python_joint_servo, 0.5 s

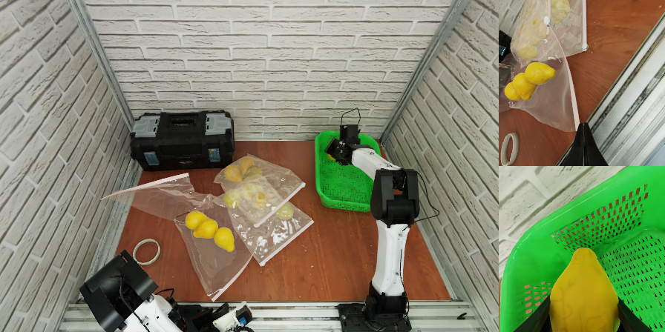R joints 1 131 103 -18 5 34, 605 -308 79, 68 -7 -73, -44 -84 -33, 57. L joints -130 83 35 -66 -48 -79, 17 134 72, 74 -27 -62, -64 -55 -53, 0. Camera -127 67 883, 63 -1 -78, -1 -100 0
right.servo_j([0.021, 2.288, 1.791, -0.311, 0.082, 0.589])
right.gripper.move(0.057)
left.servo_j([-2.274, 1.449, 0.610, -1.153, -0.832, -1.379])
left.gripper.move(0.000)

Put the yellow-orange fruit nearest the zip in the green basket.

right.servo_j([0.015, 2.325, 1.771, -0.265, 0.053, 0.587])
right.gripper.move(0.052)
